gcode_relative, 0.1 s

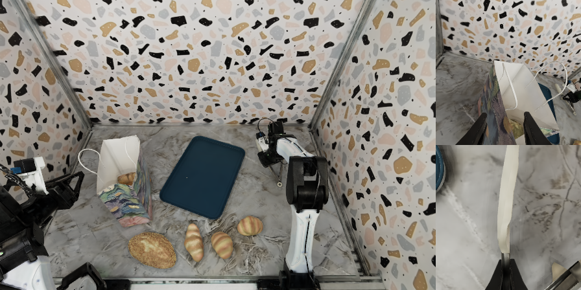R 496 -302 34, 34 2 -94, 37 -92 11, 8. L 219 321 329, 94 -22 -26, -11 -92 37, 38. Camera -137 -64 879, 65 -2 -76, -1 -100 1

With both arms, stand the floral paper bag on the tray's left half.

T1 G91 G1 X0.0 Y0.0 Z0.0 A0.0 B0.0 C0.0 S0.0
T2 G91 G1 X0.0 Y0.0 Z0.0 A0.0 B0.2 C-0.4 S39.7
